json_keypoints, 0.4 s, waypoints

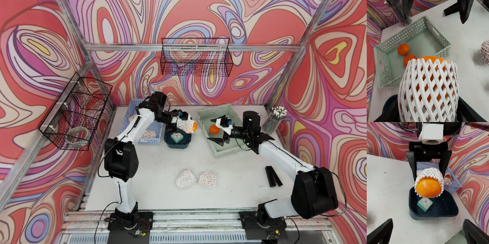R 345 -77 245, 33 91 -25, 92 -25 31, 88. L 390 52 220, 4 -81 -59, -94 17 -30, 68. Camera -130 63 885, 63 0 -77, -1 -100 0
{"right": {"points": [305.6, -185.6, 275.6, 296.1, -63.2, 228.6, 394.8, -89.9, 262.3]}, "left": {"points": [385.5, 149.3, 291.0, 348.7, 60.0, 207.2, 431.5, 44.8, 233.5]}}

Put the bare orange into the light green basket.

{"right": {"points": [337.9, -106.6, 270.5, 325.5, 11.3, 213.5, 425.5, -11.0, 248.2]}, "left": {"points": [387.2, 149.2, 287.4, 354.5, 59.3, 205.2, 427.8, 45.9, 227.5]}}
